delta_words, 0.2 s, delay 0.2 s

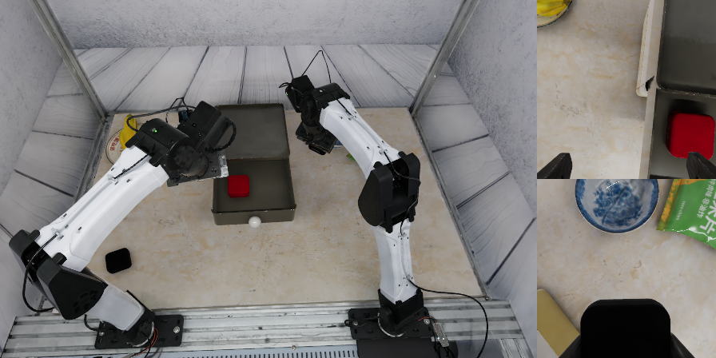R 160 700 615, 25 90 36, 84 -2 -54, 55. L -149 604 446, -7 86 51, 98 -4 19, 82. Camera 867, 1 82 57, 100 -2 0

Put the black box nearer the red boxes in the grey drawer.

R left 34 up 69 near 39 tipaway 2 ccw 11 tipleft 3 close 13 L left 59 down 36 near 31 tipnear 10 ccw 2 tipright 1 open 1
